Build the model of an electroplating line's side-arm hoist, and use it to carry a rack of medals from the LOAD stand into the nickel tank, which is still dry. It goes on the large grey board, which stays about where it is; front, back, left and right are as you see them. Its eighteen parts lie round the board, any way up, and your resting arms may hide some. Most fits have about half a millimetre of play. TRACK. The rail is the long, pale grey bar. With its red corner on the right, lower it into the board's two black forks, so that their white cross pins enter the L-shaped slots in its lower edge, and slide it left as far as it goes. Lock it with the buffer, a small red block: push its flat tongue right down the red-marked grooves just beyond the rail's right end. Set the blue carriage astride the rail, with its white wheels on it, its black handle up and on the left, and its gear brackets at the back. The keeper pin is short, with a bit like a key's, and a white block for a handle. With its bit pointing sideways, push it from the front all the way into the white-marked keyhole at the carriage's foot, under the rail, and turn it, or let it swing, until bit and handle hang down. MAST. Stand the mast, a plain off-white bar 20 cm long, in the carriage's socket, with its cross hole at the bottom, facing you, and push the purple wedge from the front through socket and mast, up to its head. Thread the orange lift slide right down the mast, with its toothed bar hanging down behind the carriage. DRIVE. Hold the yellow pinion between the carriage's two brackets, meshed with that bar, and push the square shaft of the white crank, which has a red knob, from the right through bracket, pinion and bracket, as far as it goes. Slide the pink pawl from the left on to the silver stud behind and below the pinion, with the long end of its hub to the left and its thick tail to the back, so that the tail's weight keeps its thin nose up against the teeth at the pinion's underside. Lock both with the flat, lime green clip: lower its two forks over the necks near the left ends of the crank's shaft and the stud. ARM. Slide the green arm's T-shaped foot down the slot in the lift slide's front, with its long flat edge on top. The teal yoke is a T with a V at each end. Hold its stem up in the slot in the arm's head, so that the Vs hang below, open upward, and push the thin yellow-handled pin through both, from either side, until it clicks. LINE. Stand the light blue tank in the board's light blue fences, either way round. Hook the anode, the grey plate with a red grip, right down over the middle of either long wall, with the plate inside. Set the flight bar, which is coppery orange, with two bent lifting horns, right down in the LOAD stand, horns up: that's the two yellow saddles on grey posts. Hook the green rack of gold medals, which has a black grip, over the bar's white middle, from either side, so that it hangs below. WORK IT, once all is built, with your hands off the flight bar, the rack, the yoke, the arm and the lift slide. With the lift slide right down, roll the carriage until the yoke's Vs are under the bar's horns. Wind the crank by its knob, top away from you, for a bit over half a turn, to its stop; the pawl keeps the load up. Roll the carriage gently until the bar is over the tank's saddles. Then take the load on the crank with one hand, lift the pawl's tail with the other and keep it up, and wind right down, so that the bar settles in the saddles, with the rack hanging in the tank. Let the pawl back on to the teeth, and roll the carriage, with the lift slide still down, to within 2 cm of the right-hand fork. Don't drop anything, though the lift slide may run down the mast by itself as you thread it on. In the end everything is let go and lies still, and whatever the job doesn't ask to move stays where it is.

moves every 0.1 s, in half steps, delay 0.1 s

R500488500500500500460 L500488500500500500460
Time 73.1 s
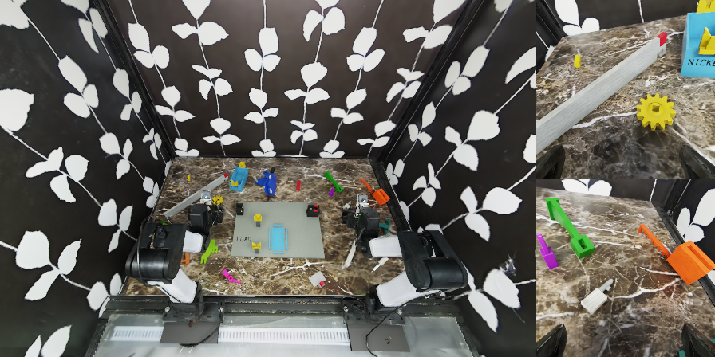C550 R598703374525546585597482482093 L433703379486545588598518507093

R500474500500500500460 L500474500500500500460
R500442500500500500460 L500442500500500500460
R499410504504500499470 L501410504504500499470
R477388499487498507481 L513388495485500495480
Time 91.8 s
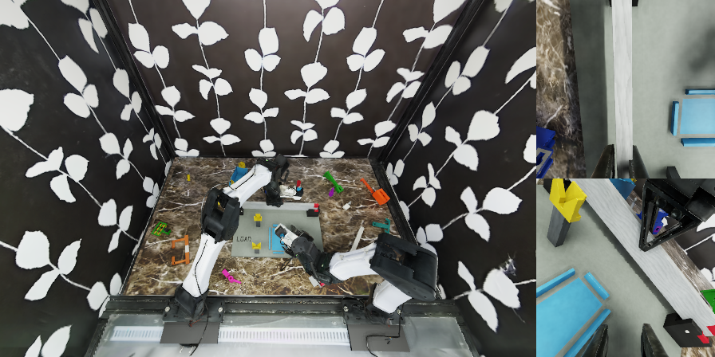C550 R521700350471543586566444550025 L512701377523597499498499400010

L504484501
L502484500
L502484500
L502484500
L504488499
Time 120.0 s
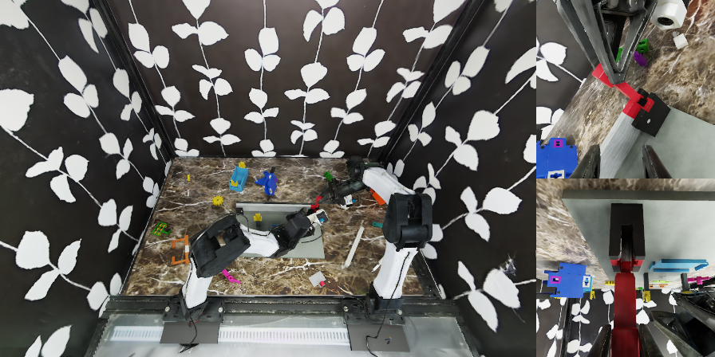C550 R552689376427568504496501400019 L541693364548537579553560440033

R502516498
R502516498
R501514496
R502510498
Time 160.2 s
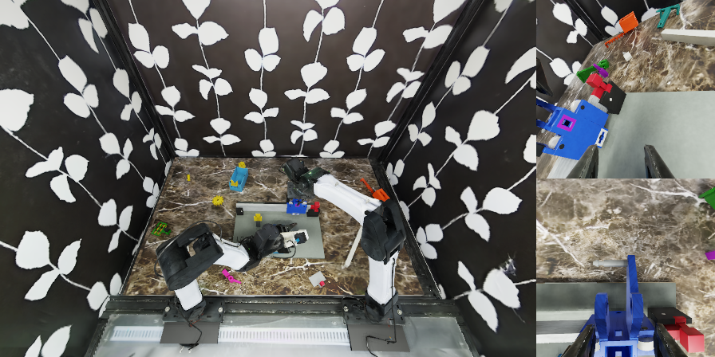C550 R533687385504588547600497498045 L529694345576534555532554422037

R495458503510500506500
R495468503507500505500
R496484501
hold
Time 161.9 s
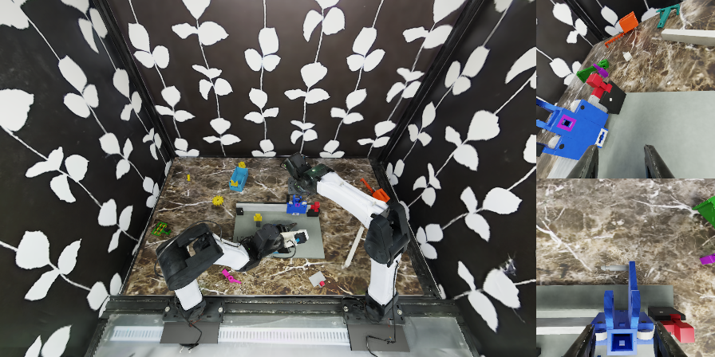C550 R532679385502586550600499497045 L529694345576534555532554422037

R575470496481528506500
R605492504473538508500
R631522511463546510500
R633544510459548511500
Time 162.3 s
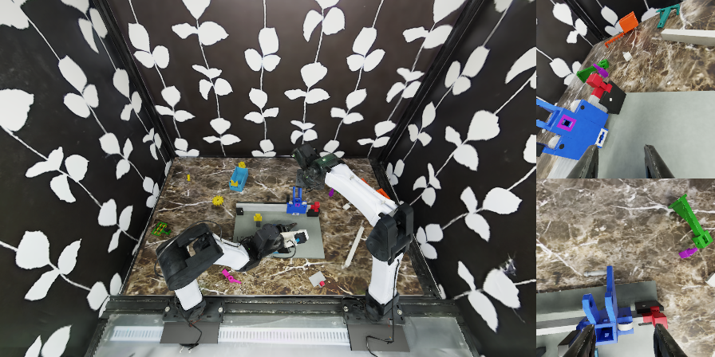C550 R543672387506589546598502483045 L529694345576534555532554422037

R626566506456546514500
R620578499454546516500
R615576494457546519500
R612572490460548521500
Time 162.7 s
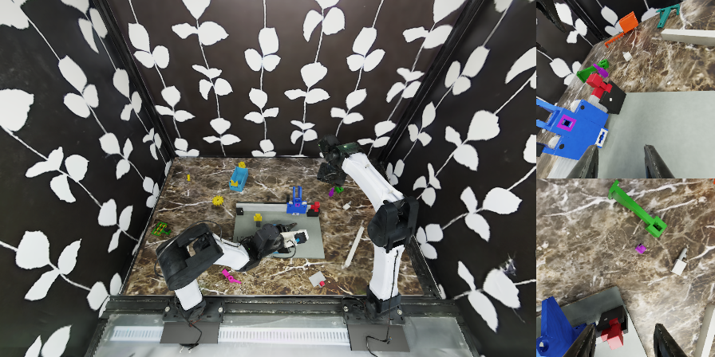C550 R566678391511595528590503456045 L529694345576534555532554422037

R605576485462546525500
R598582481464546524500
R581588476468540523500
R564590476474534522500
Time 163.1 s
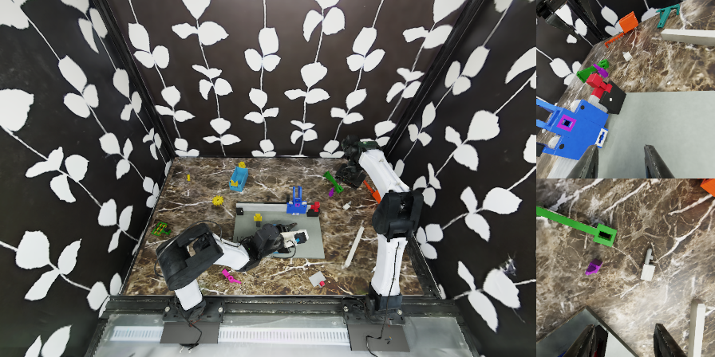C550 R586687392508599512575502433045 L529694345576534555532554422037

R536586478479522519500
R520588477483516516500
R503578485488508511500
R496568489490506510500
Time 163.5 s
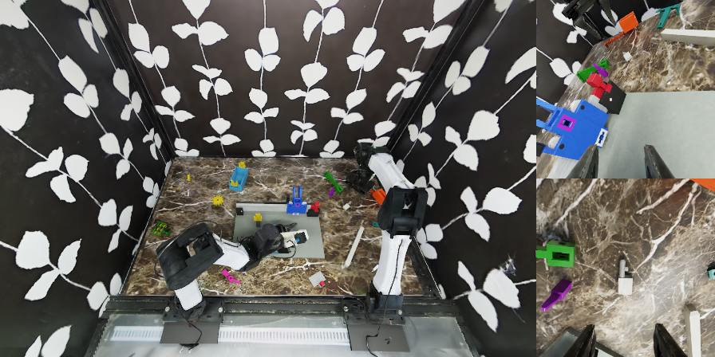C550 R595696389503600503565500424045 L529694345576534555532554422037

R496550493493504508500
R496540493493502508500
R494534491493502508500
R494530489491500506500
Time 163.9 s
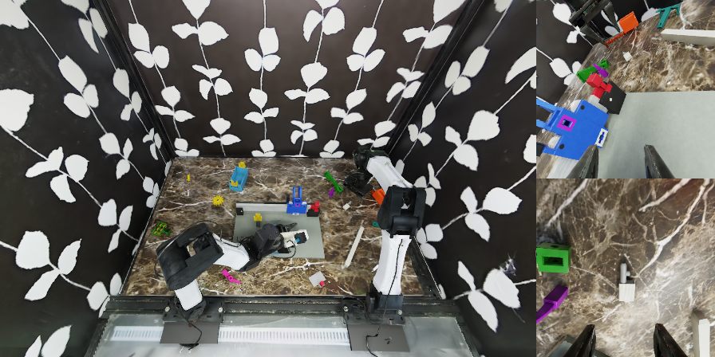C550 R595700389502600504564501423045 L529694345576534555532554422037

R495530485491500506500
R495530485489500506500
R495528487491500506500
R498518492493500504500
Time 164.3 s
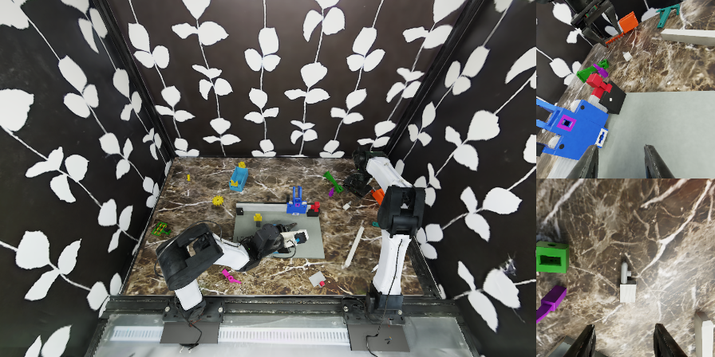C550 R594702389501600502564501423045 L529694345576534555532554422037

R501508494
R501500496
R502496498
R502496498
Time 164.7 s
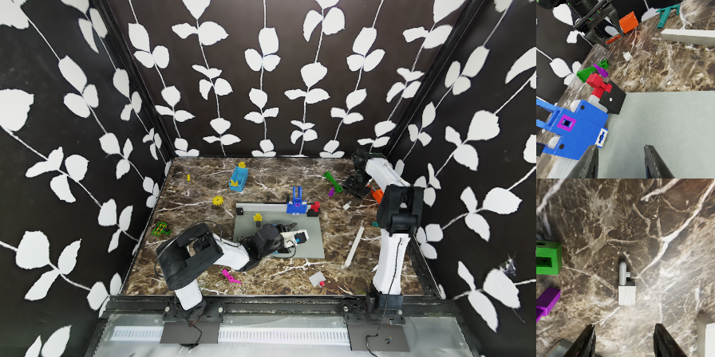C550 R594704388499600500564501423045 L529694345576534555532554422037

R502496498
R502496498
hold
hold
hold
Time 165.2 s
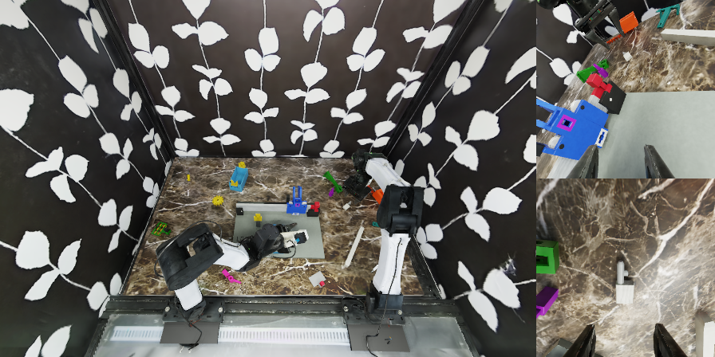C550 R594704387499600499564500423045 L529694345576534555532554422037

R500496502
R501496504
R501508504
R501518504
R501538504
R500552502
R502552500
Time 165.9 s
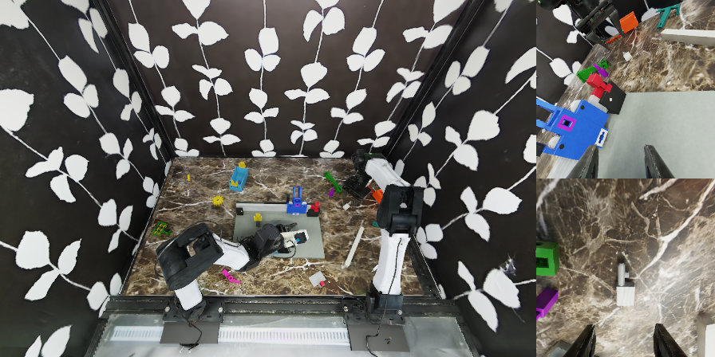C550 R594706387499600500564500423045 L529694345576534555532555422037

R501548504
R502544508
R501538506
R501536504
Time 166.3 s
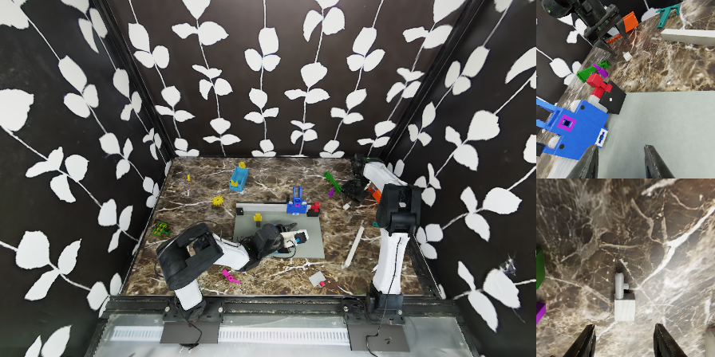C550 R594711387499600499564500423045 L529694345576534555532555422037

R500534502
R500528500
R500528500
R500530500
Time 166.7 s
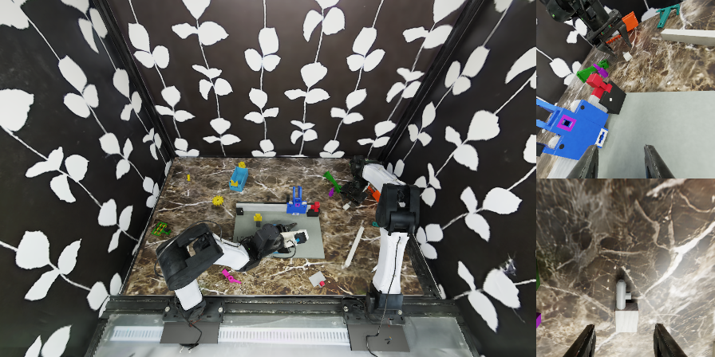C550 R594714388499600500564500423045 L529694345576534555532555422037

R500532498
R499534496
R501528496
R500522498
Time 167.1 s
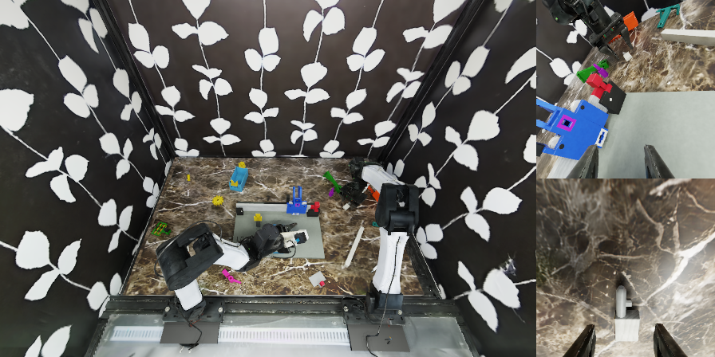C550 R594716388499600500564500423045 L529694345576534555532555422037

R500518498
R500518498
R501518496
R501518496
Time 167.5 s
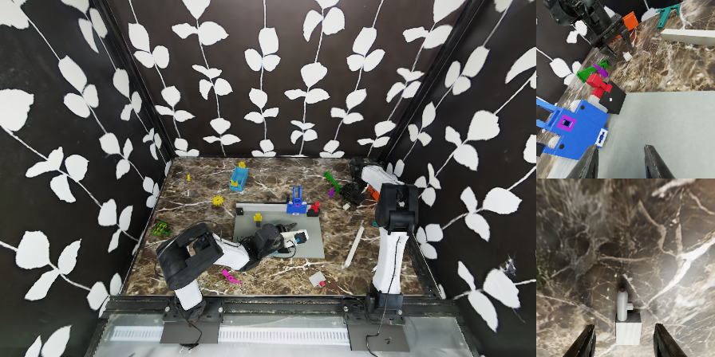C550 R594717388499600501564501423045 L529694345576534555532555422037

R499514496
R500508500
hold
hold
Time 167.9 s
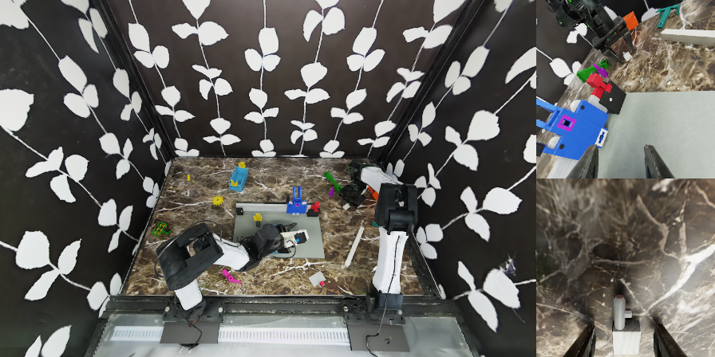C550 R594719388499600500564500423045 L529694345576534555532555422037

hold
R500500498500500500460
R500500498500500500460
R500500498500500500477
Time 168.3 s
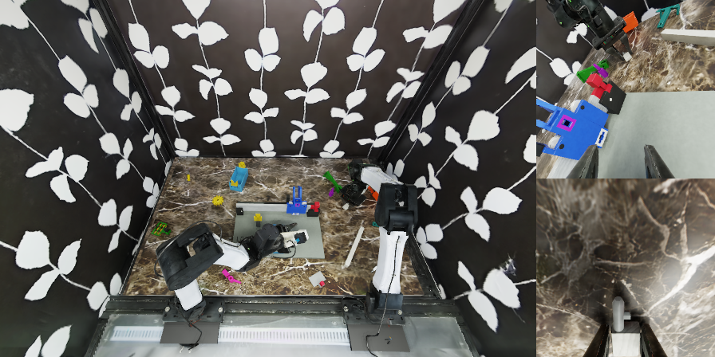C550 R594719388499600500564500423022 L529694345576534555532555422037

R500498500502500500481
R500498500502500500481
R500498500500500500481
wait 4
R500484500 L492494493495498497500
R500472500 L487486486492496493500
R488444503507502503490 L481472478484494485500
R478416505513502503490 L477460468477490478500
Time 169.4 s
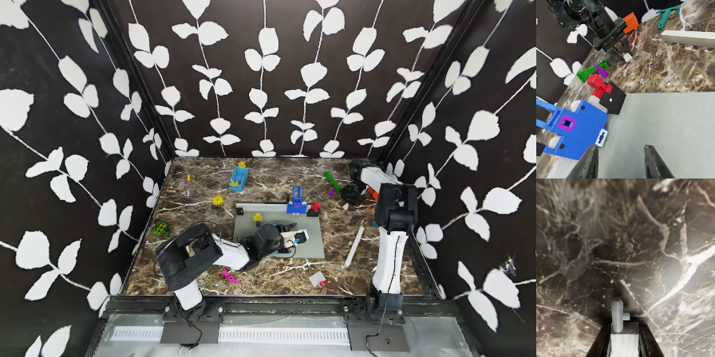C550 R594719387499600499564500423020 L529692344577534555533553422036

R447382511531502510490 L474454465467486470500
R420358517549504518490 L474454463458482466500
R390352512559502526490 L472460463451482462500
R378358514564502531490 L472466465446480460500
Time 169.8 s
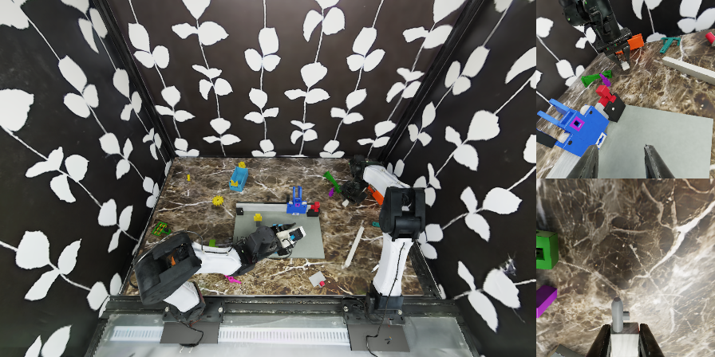C550 R588706386497599510564510424020 L527682339579527555544538418036

R379368510563502537490 L472472467444480459500
R384374505564502541490 L472472467442482459500
R388376493563500548490 L471474469442482459500
R386370486564496550490 L471474469442484459500
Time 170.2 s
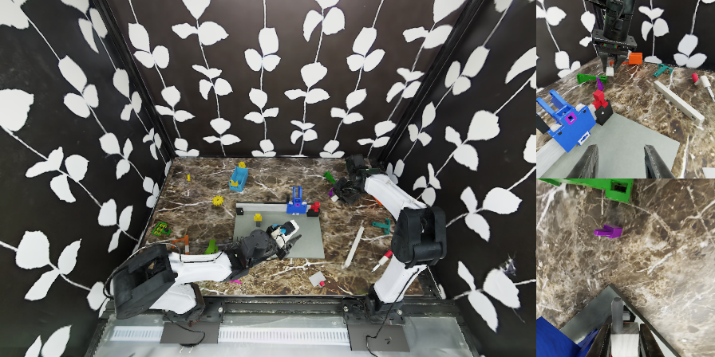C550 R571691381482592536561539431020 L525673334581522555555507417036

R389368477563492554490 L471476469442484459500
R391364468561488556490 L471480469440486460500
R397368457560484559490 L469482472440486460500
R401370448558482559490 L468484474442486459500
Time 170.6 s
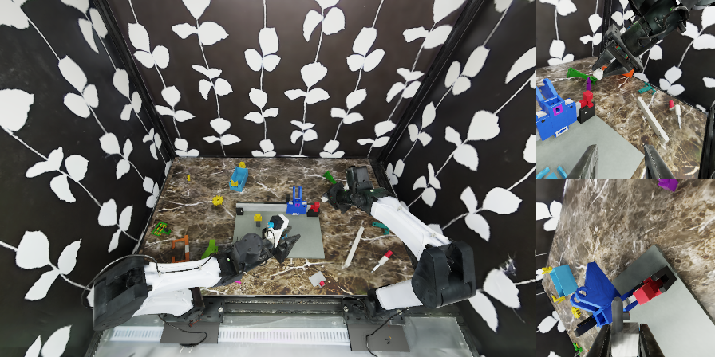C550 R556678372462574555552566447020 L522664329582516554557474422036

R406374436556478560490 L468486474442488459500
R411374429554474560490 L468488476442490459500
R417378420552472560490 L468488476442490459500
R422380413550468561490 L469488478442492459500
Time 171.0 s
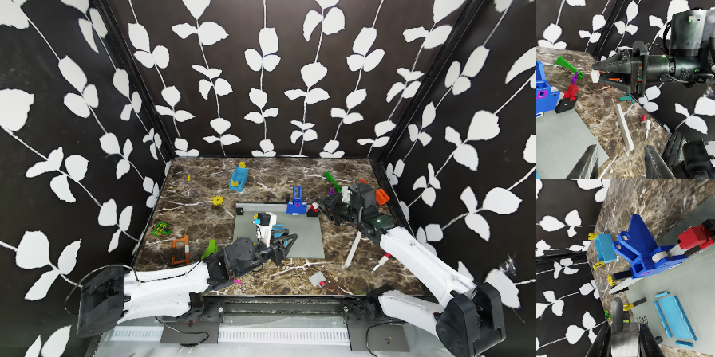C550 R544668359441550563538586467020 L518657324583511554550443435036

R428386405548466561490 L469490478441492462500
R436388401548464561490 L468492482441494462500
R443394408543464558490 L470494484443494461500
R448396413540466555490 L472494486443496461500
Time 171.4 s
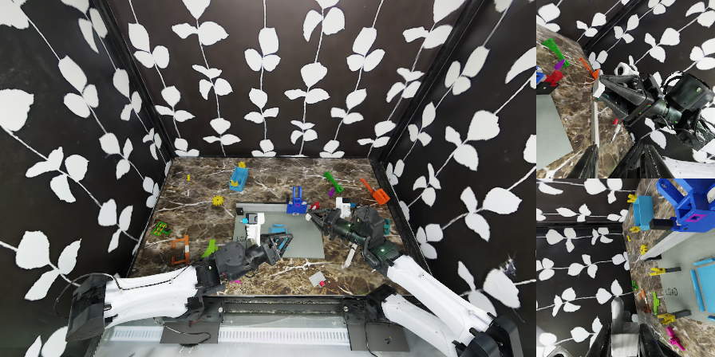C550 R534662343422524558520597486020 L515651321584505554535418454036

R454402428537470547490 L477498487445496465500
R456408438534474542490 L479502490448498468500
R462416459528482535490 L485506495455498473500
R466424475525488529490 L490506500462498477500
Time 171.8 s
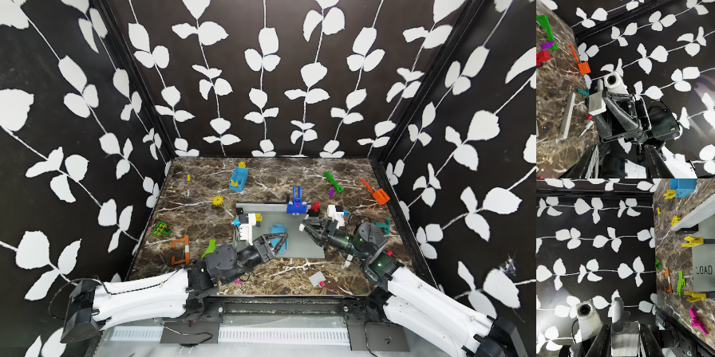C550 R526657332412504547504600498020 L512647319584501554517405475036

R479432490520494524490 L497508505470498482500
R491442496516498519490 L503508505477498487500
R500448498514500515490 L501508506484498491500
R501448494514500515490 L499502504490498494500
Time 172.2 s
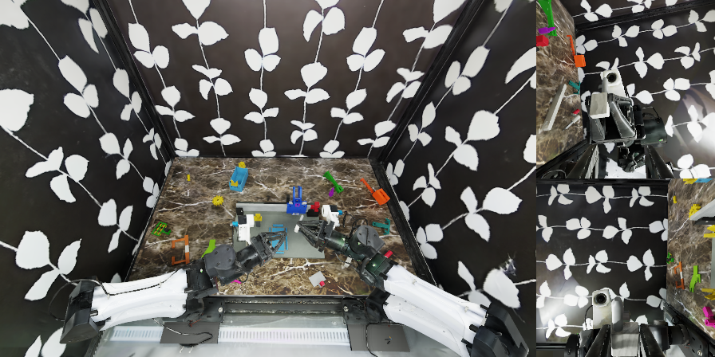C550 R522654331410498544499600502020 L511647319584501554508401488036

R501452494513498514490 L497498503495498495500
R501452494511498514490 L497496503
R501458494511498512490 L495496503
R501466494508498509490 L495496503
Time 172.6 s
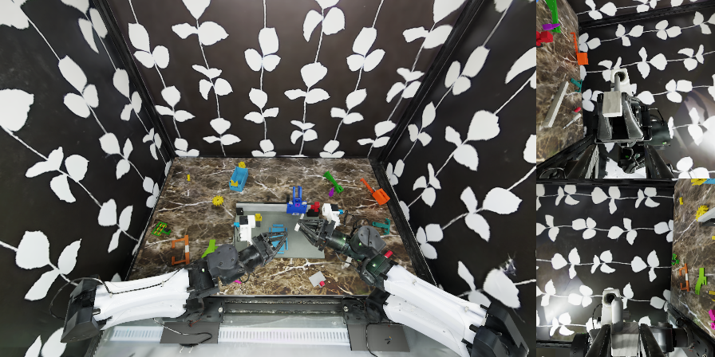C550 R523652331410494544496600504020 L512648319584502554508401491036

R499476496505498505490 L497496503
R498484498 L496496501
R498490500
R498492500
